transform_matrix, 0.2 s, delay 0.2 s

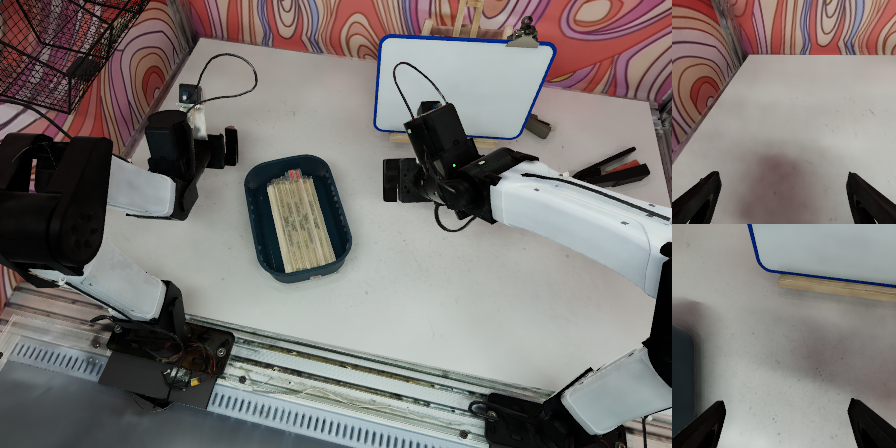R 334 -39 122, 60 23 -77, 30 -95 -5, 91. L 380 369 93, 90 20 -39, 19 -98 -8, 91. Camera -126 -4 716, 49 12 -86, 22 -98 0
right matrix: 0.743 0.301 0.598 0.334 0.201 -0.952 0.230 -0.039 0.639 -0.051 -0.768 0.122; gripper: 0.091
left matrix: 0.397 0.185 0.899 0.380 -0.002 -0.979 0.203 0.369 0.918 -0.083 -0.389 0.093; gripper: 0.091

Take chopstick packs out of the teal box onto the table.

right matrix: 0.814 0.332 0.478 0.312 0.258 -0.942 0.215 0.011 0.521 -0.051 -0.852 0.121
left matrix: 0.397 0.185 0.899 0.380 -0.003 -0.979 0.203 0.369 0.918 -0.083 -0.388 0.093
